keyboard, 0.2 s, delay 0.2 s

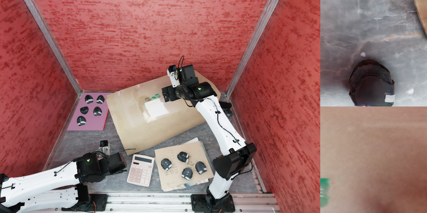R 62 541 547, -32 66 68, 91 0 42, 80. L -234 759 264, -8 87 49, 99 0 16, 90. Camera 878, 1 77 64, 100 -1 0

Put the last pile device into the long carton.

L> f27 w2 k1 e3 j2
